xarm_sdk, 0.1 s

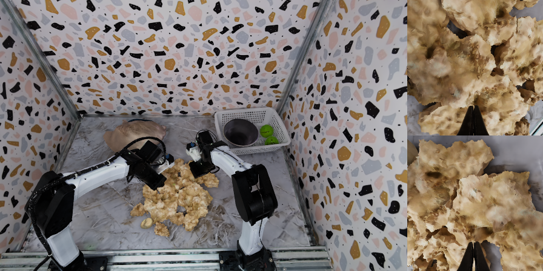R 342 -120 81, 11 37 -92, 51 -82 -26, 0. L 289 21 87, 7 -37 -93, -70 -68 22, 0. Camera -130 -106 930, 63 -6 -78, -5 -100 4
right.set_servo_cartesian([341.5, -120.3, 80.6, -164.2, -16.3, 27.3])
right.set_gripper_position(0)
left.set_servo_cartesian([289.2, 21.2, 86.6, 166.6, -17.7, -41.9])
left.set_gripper_position(0)

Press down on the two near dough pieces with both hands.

right.set_servo_cartesian([268.5, -122.3, 75.4, -163.8, -18.5, 36.8])
right.set_gripper_position(1)
left.set_servo_cartesian([223.7, 8.5, 77.1, 170.3, -23.4, -47.3])
